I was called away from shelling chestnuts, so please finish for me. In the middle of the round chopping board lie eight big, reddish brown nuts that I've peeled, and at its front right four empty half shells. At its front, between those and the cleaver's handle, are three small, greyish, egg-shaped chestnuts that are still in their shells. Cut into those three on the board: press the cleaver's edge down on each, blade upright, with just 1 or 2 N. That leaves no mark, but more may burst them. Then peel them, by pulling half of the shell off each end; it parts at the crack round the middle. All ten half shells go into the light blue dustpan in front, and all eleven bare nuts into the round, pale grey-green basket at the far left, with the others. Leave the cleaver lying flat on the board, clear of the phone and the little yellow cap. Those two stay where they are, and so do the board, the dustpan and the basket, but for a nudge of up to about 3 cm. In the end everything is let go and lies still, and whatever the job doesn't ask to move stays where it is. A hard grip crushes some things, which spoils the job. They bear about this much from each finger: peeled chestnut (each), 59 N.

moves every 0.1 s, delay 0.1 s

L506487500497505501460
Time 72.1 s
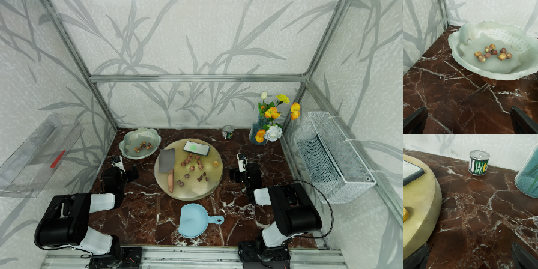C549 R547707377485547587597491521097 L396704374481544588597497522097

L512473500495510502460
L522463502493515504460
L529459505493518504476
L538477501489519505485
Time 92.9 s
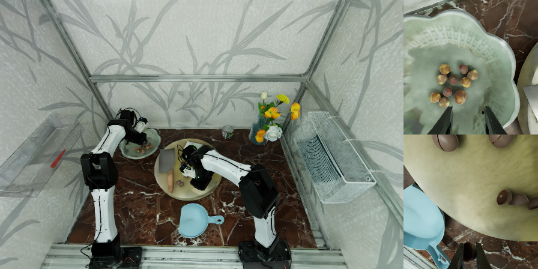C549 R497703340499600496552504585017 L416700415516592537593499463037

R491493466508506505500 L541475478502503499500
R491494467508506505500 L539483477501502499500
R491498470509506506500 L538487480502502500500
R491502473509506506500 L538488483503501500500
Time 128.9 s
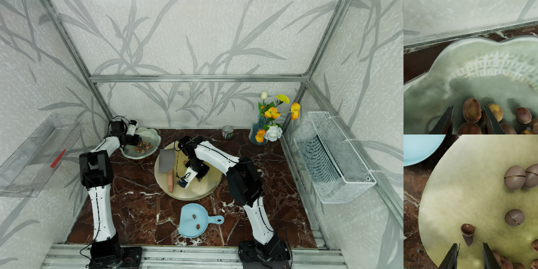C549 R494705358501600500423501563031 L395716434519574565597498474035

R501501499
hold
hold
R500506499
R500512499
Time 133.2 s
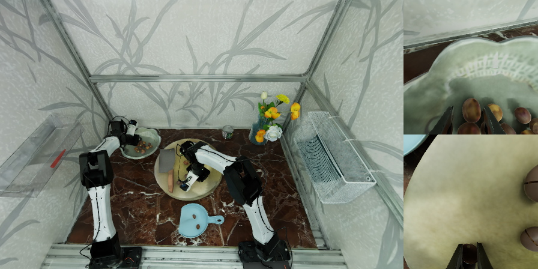C549 R494714358500600500423500563019 L395716434519574565597498474035

R503486496
R505471494
R507457492
R505457493
R496450491501502503500 L500478499
R490446486501505505500 L500455497
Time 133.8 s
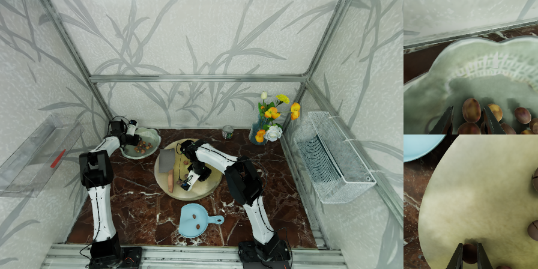C549 R497709356504600497423505564019 L395716433519574565597498474035

R485451475500507506500 L505442495500501501500
R483459464500508507500 L511434493500502501500
R481471454499508507500 L520438486499503502500
R483482451498508507500 L530444481499504502500
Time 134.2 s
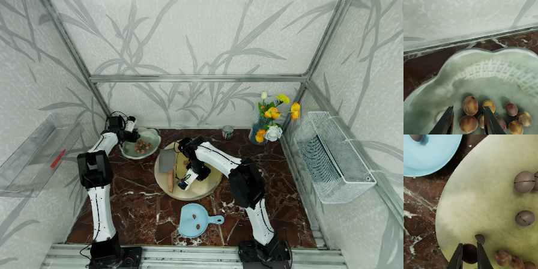C549 R494701349503600497427504568019 L396705433519575563596497473035

R483490454498510507500 L538457475498505502500
R481493458499510509500 L541468472498504503500
R478494460500511510500 L539481469497503503500
R476493461500511511500 L536488470496502503500
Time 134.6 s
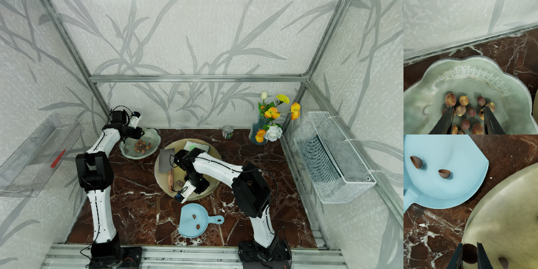C549 R493705334503600492432508573019 L410697427522577560594498467035

R476497464500511512500 L534488472497502502500
R476501466500511512500 L534486473498501502500
R478509472500511512500 L534484472499501502500
R476513477500511512500 L535482473500501502500
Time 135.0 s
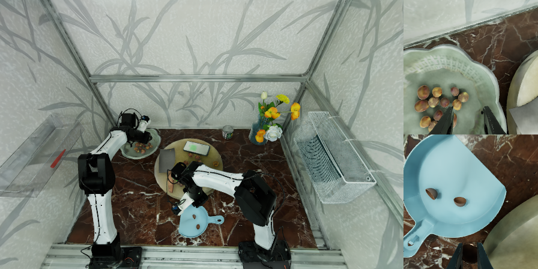C549 R491710324501600491438508578019 L421698419524580555593498463035

R477517484501508511500 L535482474500501502500
R475517488501505511500 L534482476501501502500
R476507493502503511500 L534484476500501502500
R478498497501502510500 L533485475500501502500
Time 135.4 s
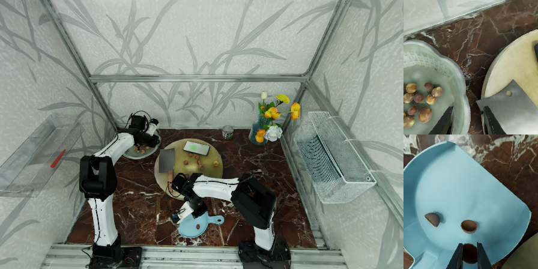C549 R490719318498600491444506582019 L434698412525582551591498459035

R480492499501501508514 L533485474500501502500
R483490498500500507511 L533486472499501502500
R485490497500500506507 L532486472499501502500
R486490496499500506500 L532487472498501502500
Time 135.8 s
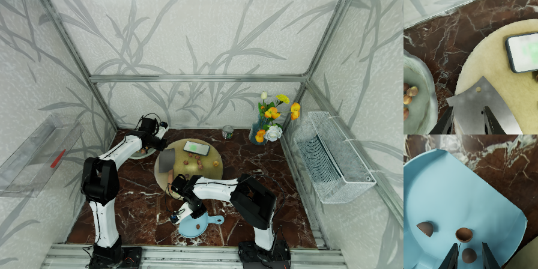C549 R488720318494600492445503583030 L448697404526584548589499454035

R488491497499500505500 L531489471498500502500
R490491499500500504500 L531490470498500503500
R492491501501500503500 L530490470497500503500
R494493502 L530490470497500503500
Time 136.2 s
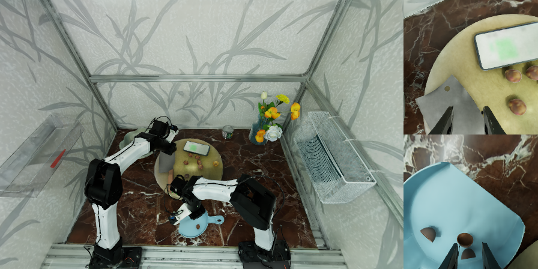C549 R487720317492599491445503583030 L460697398527585544587499450035

R497495501 L529491471498500502500
R500497501 L526491475499500502500
R500497501 L517490481
R500498501 L510494485500498502500
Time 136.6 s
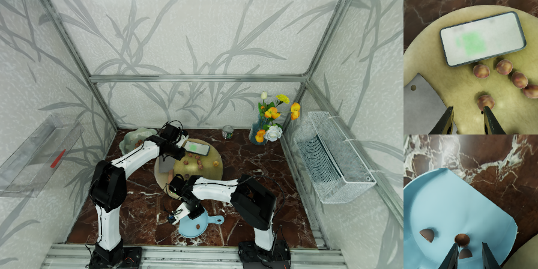C549 R485718317491599492445502583030 L472698390527587540585498447035

L506498488500498502500
L504501489499498502500
L504503489
L503505489499499502500
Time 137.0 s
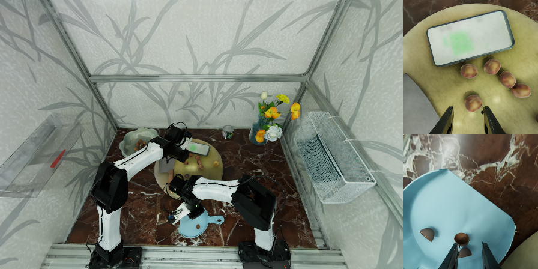C549 R485718317490599492445501583030 L476698387527588540584498446035

L500507492
L497508495
L496508497
L497509498
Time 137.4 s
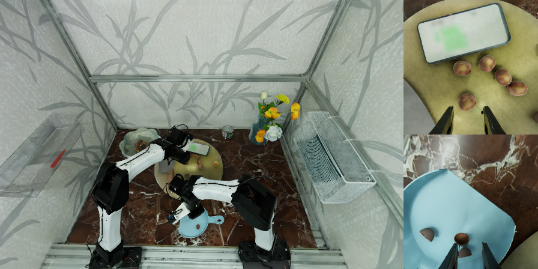C549 R485718317490599492445501583030 L477701385527588538584498446035

L497509498
L497505499
L497504499
L497503499
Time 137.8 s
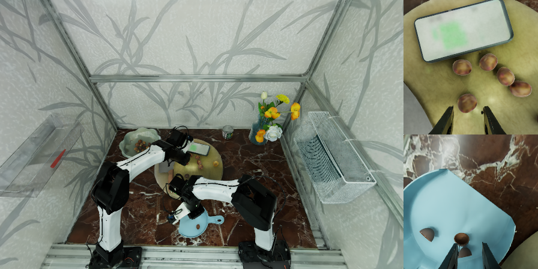C549 R485718317490599492445501583030 L477702385527588539584498446035

L497502499
L497502498
L497503498
L497502498
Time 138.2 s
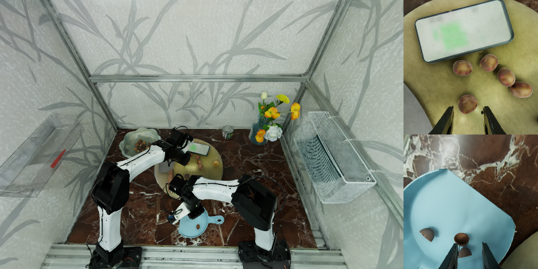C549 R485718317490599492445501583030 L476702385526588539584499446035

L498500499
L500498500
L500498500
L501497500
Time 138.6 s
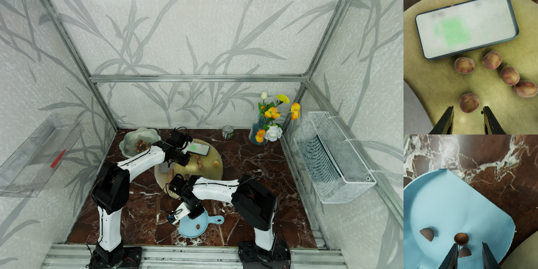C549 R485718317490599492445501583030 L476703385525589539585500447035

L501498500
L500497500
L500498500
L500498500
L500498500
L500498500
L500503500
L500509501
L500509501
L500510501
L501511502
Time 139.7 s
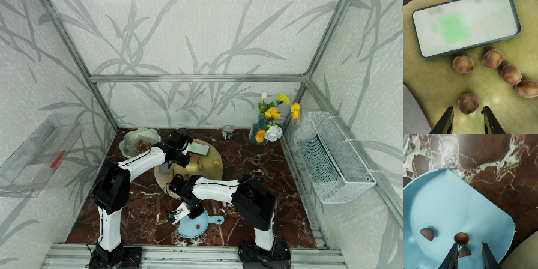C549 R485718317490599492445501583030 L476705385525589539585500447035

L500513502
L500511502
L500512502
L500514502
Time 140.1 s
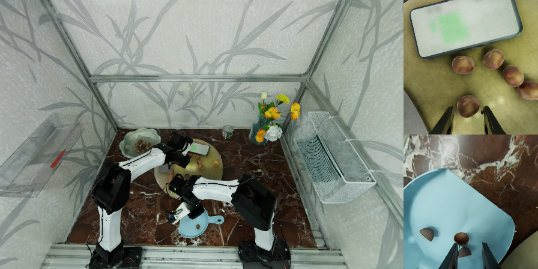C549 R485718317490599492445501583030 L476706385525588540585500447035

L499517502
L499518502
L499517501
L499516501
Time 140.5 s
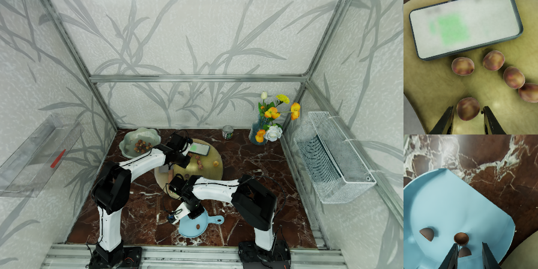C549 R485718317490599492445501583030 L476707385526587541585500447035

L499516500
L499515500
L498515500497500501500
L498515500497500501500
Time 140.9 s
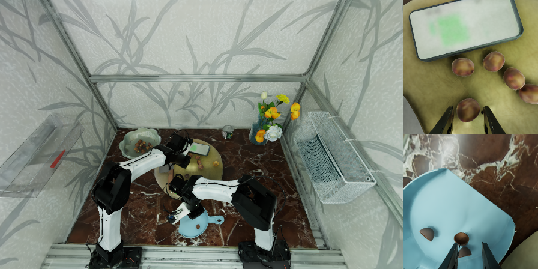C549 R485718317490599492445501583030 L476707385526587541585500447035

L498514500497500501495
L499508499498500501495
L500502500500500500492
L500499500500500500492
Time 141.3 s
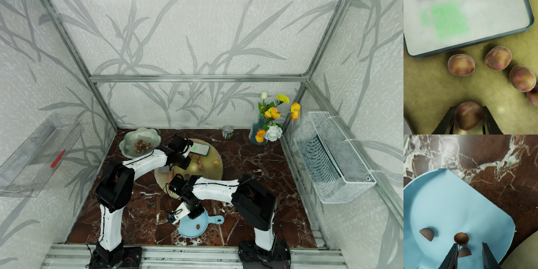C549 R485718317490599492445501583030 L476711385525589539585500447031

L500499500500500500492
L500499500500500500495
L500499500500500500506
hold
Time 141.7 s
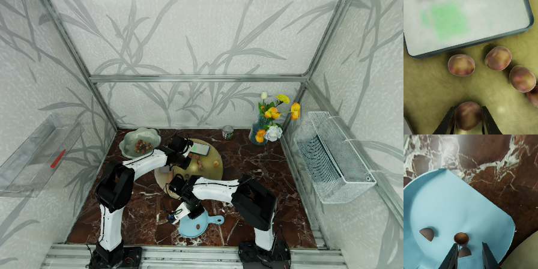C549 R485718317490599492445501583030 L476711385525588539585500447030

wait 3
L500484499
L499469498
L499455498
L500457500
L496451504504499498500
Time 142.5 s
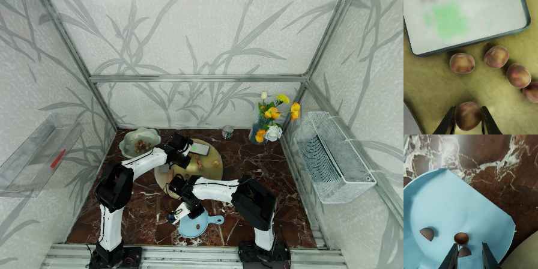C549 R485718317490599492445501583030 L476707385524590538585500447030

L491448506506499497500
L484446513508498497500
L476445520510497496500
L469454527511497496500
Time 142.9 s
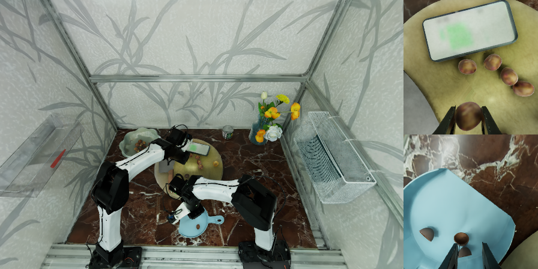C549 R485718317490599492445501583030 L473698388524588541586500449030

L465464528510498496500
L466474529510499496500
L468477531512500496500
L470480532513500495500
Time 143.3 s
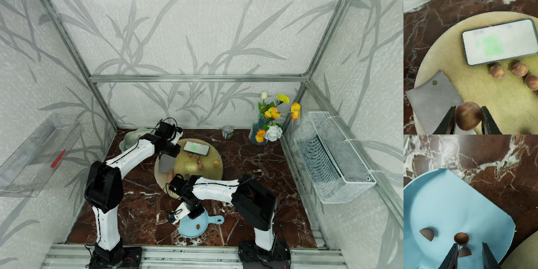C549 R485718317490599492445501583030 L462694395523586546588501453030

L470484531513500495500
L470487530512500496500
L470488531512501496500
L470489532512501496500
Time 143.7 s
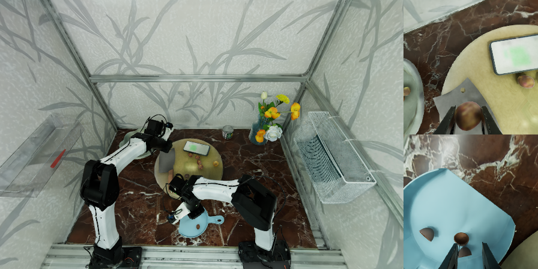C549 R485718317490599492445501583030 L451693403524581553590502456030

L470494533511501496500
L469500532510500497500
L470504532509501497500
L470501533510501497500
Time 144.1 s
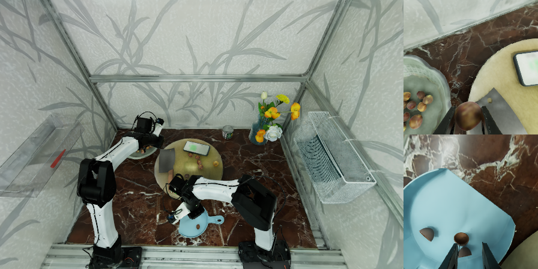C549 R485718317490599492445501583030 L440693412525576560591503459030

L470497534511501497500
L470492536512500497500
L470488538513500497500
L470486539514500497500
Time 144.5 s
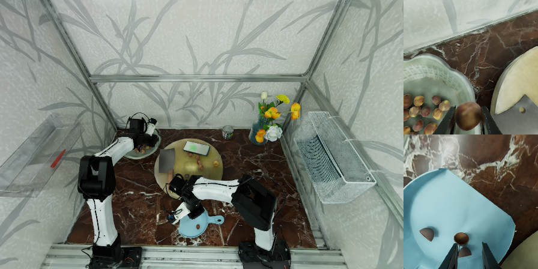C549 R485718317490599492445501583030 L428698420525572564592502462030

L469486538514501497500
R503485499 L472488534513501497500
R505470497 L475488531512501498500
R507457497 L479489528511501498500
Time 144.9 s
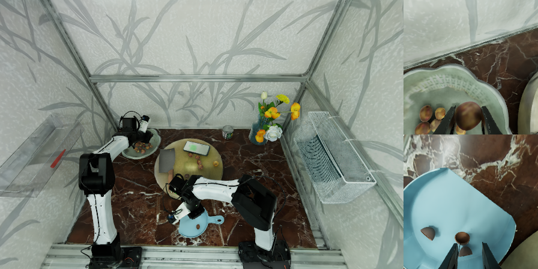C549 R486717317491599492445502583030 L419699428525567570593503464030

R506462497 L488487522510502499500
R506463503500504500500 L484491524510501499500
R506467507500508497500 L478496527511501498500
R505467516500512496500 L480508525512500498500
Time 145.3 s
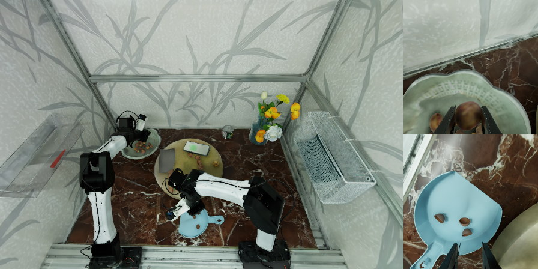C549 R485705318489599493445500584030 L414700433525563573594503465030

R507469524500515495500 L483519519512499498500
R513480530499516494500 L492513512510500499500
R517492533498517492500 L500504508508501499500
R519503535498516491500 L501494508507501499500
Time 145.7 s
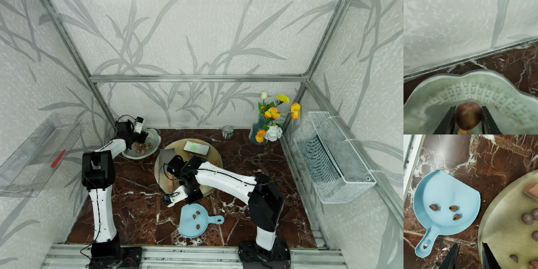C549 R486693328489599497459498591030 L409708437524559577594504467030

R518506536498516492500 L501489507507501499500
R516507537499515493500 L501491505505501499500
R516506538500515494500 L501493504504501499500
R515507539500515494500 L501506502497501499500
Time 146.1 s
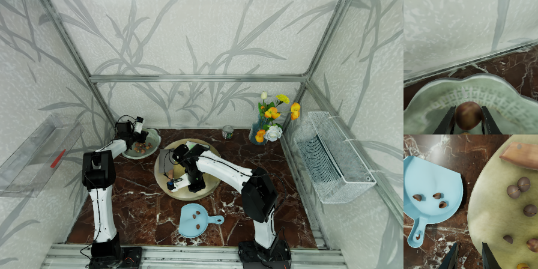C549 R490694341494600497474501597030 L409706438525555579594505467030

R515508539500515495500 L501518501491501499500
R514510538499515495500 L500528500486500499500
R514512534499514495500 L500532499484500499500
R510511524499511495500 L500527495486500500500
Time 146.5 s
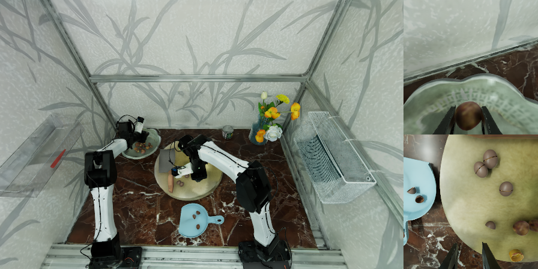C549 R493695352496600499487500599030 L409710440526559576594503466030

R509514518499509495500 L500518495489500500500
R507516514499508496500 L500509495493500500500
R506517513499508497500 L500502498496500500500
R506517513500508497500
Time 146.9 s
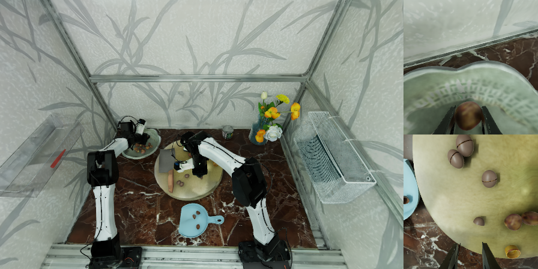C549 R496698358499600499496501600030 L409716439526566571594499466030

R504514512500507498500
R501513510501505499500 L500499500498500501514
R500513508501503499500 L500500500499500501511
R500515506 L500501500499500501507
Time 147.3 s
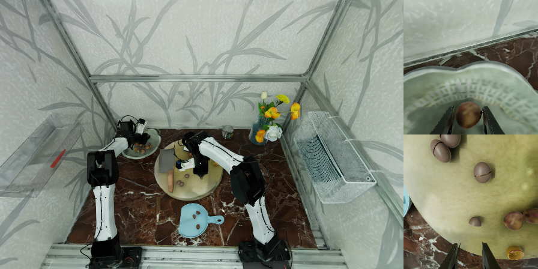C549 R497700360501600498501502600030 L409715439526566570594498466038

R500517504 L500504499
R502519502 L500503499
R503518501 L499502500
R503516501
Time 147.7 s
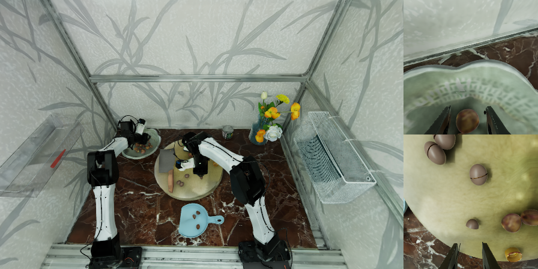C549 R497702361500600500501500600030 L409716438526567569594498466041

R502513501
R503513501
R503513500
R503512500
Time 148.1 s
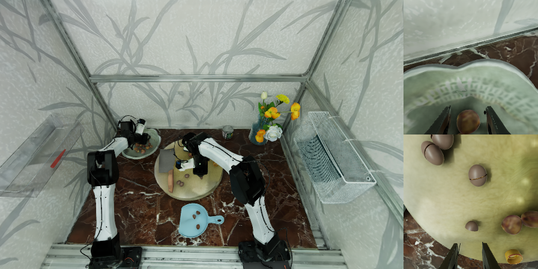C549 R496703361501600500501500600030 L409716438526568569594498467041

R502507500
R501502501
hold
hold
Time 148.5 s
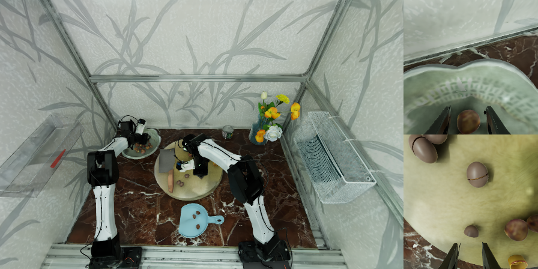C549 R497705361502600499502501600030 L409716438526568569594499466041

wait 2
R500505500
R500511500
R500510500
R500511501
R499510502
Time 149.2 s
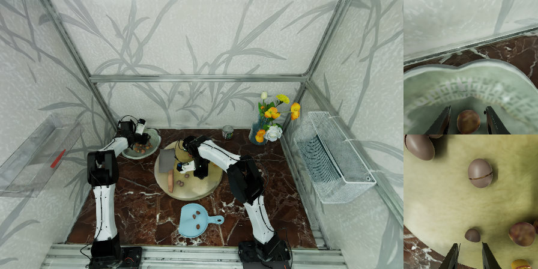C549 R497708361502600498503502600030 L408716438526568569594499466041

R500512502
R499509502
R499508502
R499509501
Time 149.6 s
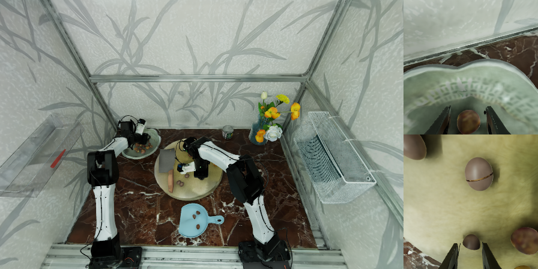C549 R497710361502600499503501600030 L408716438526568569594499466041

R500511500
R500511501
R499508501
R499505501
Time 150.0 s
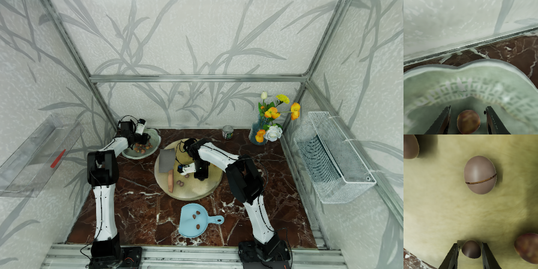C549 R498713361502600499503501600030 L408716438526568569594499466041

R499503500
R500503500
R500503500
R500503499
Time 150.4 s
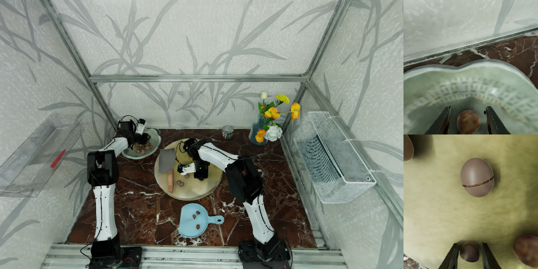C549 R497713362502600499503501600030 L408716438526567569594499466041

R500502499499500500495
R500502499499500500495
R500501500500500500494
R500501499499500500494
R500501499499500500494
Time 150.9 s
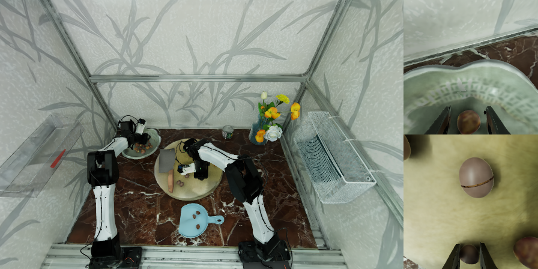C549 R497714362502600500503500600023 L408716438526567569594499466041

R500501498499500500494
R500501498499500500494
R500501498499500500495
R500501497499500500495
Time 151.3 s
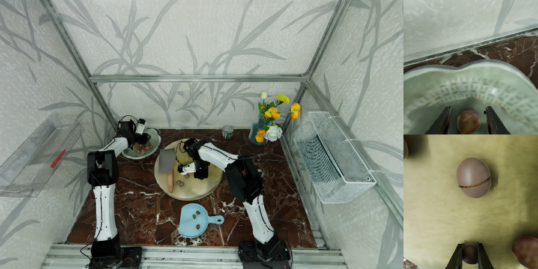C549 R497714362501600500503500600020 L408716438526567569594499466041

R500501498499500500507
R500501498
R500501498
R500501498
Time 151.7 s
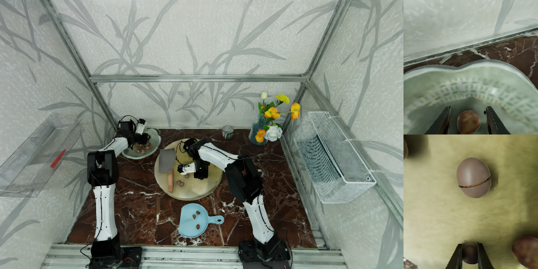C549 R497714362501600500503500600020 L408716438526567569594499466041

R500501498
R500501498
R500501498
R500501498
R500501498
R500501498
R500500498
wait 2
R503486496
R504471494
R506457491
R504457497
R496455500506500503500 L500485499
R492455498508500505500 L500470498
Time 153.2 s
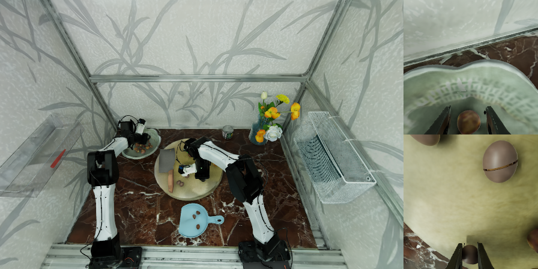C549 R500710357505599491504509600020 L408716439526567569594499466041

R488452496509500506500 L500456497
R488455500510500506500 L501461496
R486461491510500507500 L506454492499499500500
R485468482509501507500 L511447489499498500500
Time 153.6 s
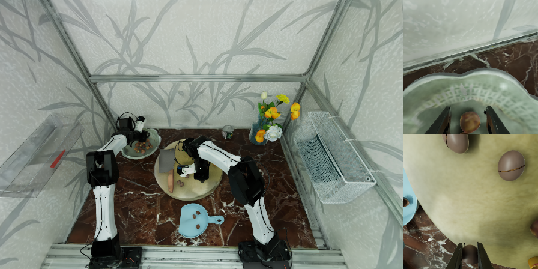C549 R498704353504600491503509600020 L408711439526568569594498466041

R485474472509501507500 L518443484499496500500
R482479469509501508500 L527441480499496500500
R482483472510501509500 L534451475499495500500
R481485474510502510500 L536467469497495500500
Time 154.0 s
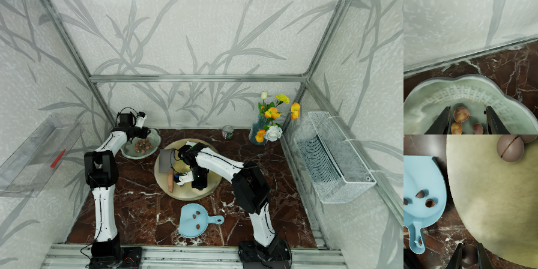C549 R496704339504599490502510599020 L415697437524568569595499468041

R480486476511503511500 L534486465495494501500
R478485475511503511500 L532494466495493501500
R477485475511503512500 L530493468496492501500
R476486475510503512500 L530487471498492501500
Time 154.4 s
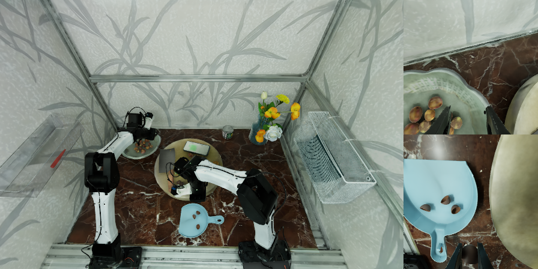C549 R494705327503600491502509600020 L427698428522573565595498470041

R477488475509503512500 L530480474500492500500
R476489475509503513500 L529478474501491500500
R476494476509503513500 L529480473501491500500
R476498477509504513500 L528483472500491500500
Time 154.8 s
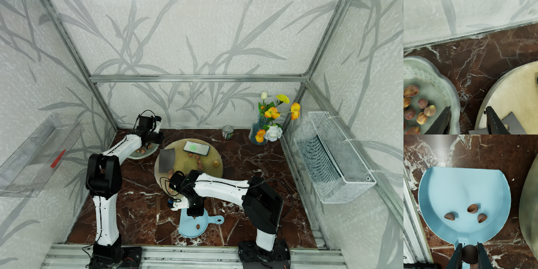C549 R491708313501600492501508600020 L441697419519575563596498474041

R476505484508504514500 L528485471500491501500
R475511490508504514500 L527486471500491501500
R475515496508504514500 L526487469499491501500
R473517500508503514500 L526488469498491501500
